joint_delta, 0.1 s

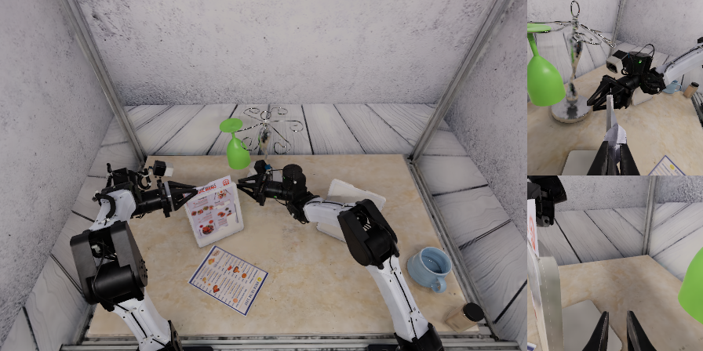R joints 34 142 99 38 -42 -2, 481 140 159, 26 96 -6, 96 -26 -1, 17. L joints 20 104 77 -47 85 61, 389 271 241, 37 -92 -9, -90 -38 22, 8. Camera -131 73 903, 66 -1 -75, -1 -100 0

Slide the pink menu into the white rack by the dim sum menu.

R500500500500500500499 L499500500502500498492
